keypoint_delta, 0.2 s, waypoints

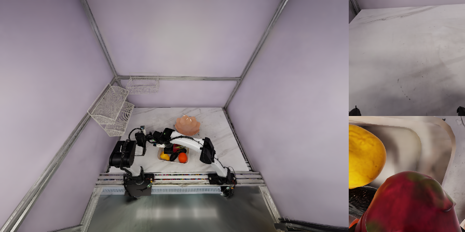R -21 780 336, 9 98 19, 3 -19 98, 82. L -263 830 495, -14 42 90, 99 8 11, 93. Camera 890, 1 77 64, 100 -2 0

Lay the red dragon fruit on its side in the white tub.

R499516500489500510491500498 L500500500500500500500500500
